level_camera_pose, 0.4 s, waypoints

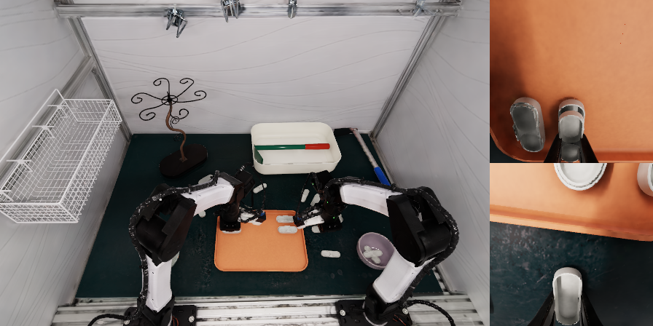R 282 848 421, 0 100 0, -12 0 99, 23. L -43 833 415, -1 100 -1, 1 -1 -100, 18. Camera 865, 1 76 65, 100 -1 0
R570712355500600500488500599023 L489708354499600499501499400018

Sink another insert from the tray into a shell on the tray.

R570712355500600500488500599018 L489709354499600499501499400033
